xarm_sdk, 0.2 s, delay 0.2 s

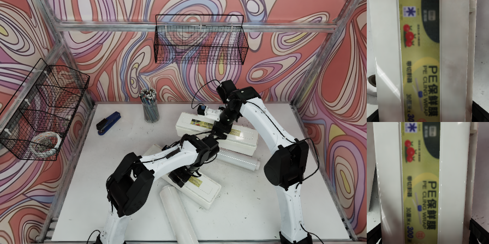R 437 -84 163, 16 27 -95, 94 -34 7, 88. L 284 68 73, 20 29 -94, 81 -58 -1, 88. Camera -114 56 880, 64 0 -77, 0 -100 0
right.set_servo_cartesian([436.8, -83.7, 163.5, 176.0, -18.0, 71.5])
right.set_gripper_position(797)
left.set_servo_cartesian([283.9, 67.5, 72.5, -179.5, -20.4, 54.0])
left.set_gripper_position(797)

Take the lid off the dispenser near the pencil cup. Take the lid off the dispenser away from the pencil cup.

right.set_servo_cartesian([436.8, -83.7, 163.5, 176.1, -18.0, 71.4])
right.set_gripper_position(686)
left.set_servo_cartesian([279.0, 77.4, 149.8, -183.0, -20.2, 54.5])
left.set_gripper_position(693)
